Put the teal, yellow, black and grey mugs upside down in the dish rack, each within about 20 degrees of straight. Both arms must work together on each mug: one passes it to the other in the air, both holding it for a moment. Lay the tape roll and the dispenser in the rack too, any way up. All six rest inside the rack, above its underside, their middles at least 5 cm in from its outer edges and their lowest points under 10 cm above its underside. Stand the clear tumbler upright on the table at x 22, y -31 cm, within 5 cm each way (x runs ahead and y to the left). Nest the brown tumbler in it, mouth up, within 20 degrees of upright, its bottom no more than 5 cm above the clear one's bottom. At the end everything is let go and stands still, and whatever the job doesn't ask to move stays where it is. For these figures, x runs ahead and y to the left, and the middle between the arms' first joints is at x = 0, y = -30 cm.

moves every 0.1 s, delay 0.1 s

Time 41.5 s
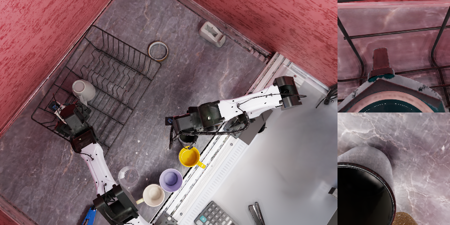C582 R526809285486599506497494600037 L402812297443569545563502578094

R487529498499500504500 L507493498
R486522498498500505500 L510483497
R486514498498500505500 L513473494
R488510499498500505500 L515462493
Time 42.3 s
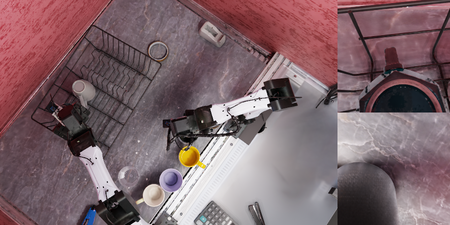C582 R523820284485599505497494600026 L404803293443570543562503578094

R498501501499500501484 L533461485504500485500
R499501500499500500492 L536474484506501480500
R496487503500500500492 L539482485506501476500
R494472506500500501492 L540484485507501474500
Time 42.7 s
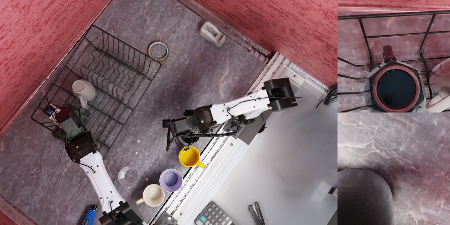C582 R522820284484599505497494600008 L409792290448573545561494579094

R494472505 L532485488506500480500
R488461505499498505492 L529483488507500481500
R487456506499497506492 L530480489507499481500
R487456507499497507492 L529481489507500482500
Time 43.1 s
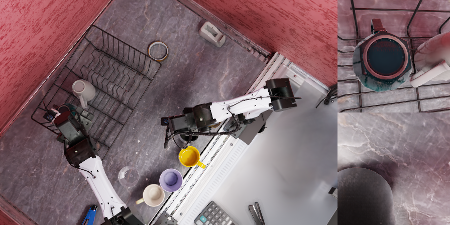C582 R522815286486599506498494600008 L415792287461579548558481579094

R480460506498494514492 L532480487507499480500
R477467506498491520492 L534478486507499477500
R472468506498489526492 L538478484507499475500
R464468503497487530492 L540477483507499473500
